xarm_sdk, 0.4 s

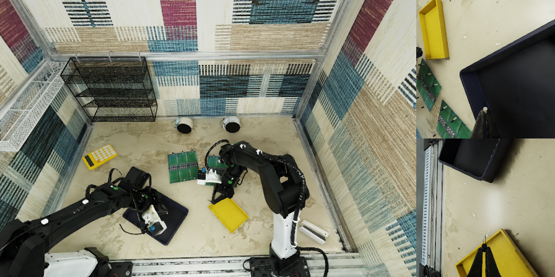R 228 -90 69, -44 51 -73, 85 -2 -53, 4. L 191 100 77, 5 -58 -81, -46 71 -53, 3. Camera -127 -61 884, 63 -1 -77, -3 -100 -1
right.set_servo_cartesian([227.9, -90.1, 69.4, -144.2, -25.2, 71.5])
right.set_gripper_position(32)
left.set_servo_cartesian([190.7, 100.2, 77.4, -146.8, -13.2, -155.9])
left.set_gripper_position(27)

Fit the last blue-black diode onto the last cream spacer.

right.set_servo_cartesian([214.5, -70.4, 94.3, -121.9, -24.5, 45.9])
right.set_gripper_position(0)
left.set_servo_cartesian([226.4, 66.8, 99.3, -126.8, -16.1, -164.5])
left.set_gripper_position(0)
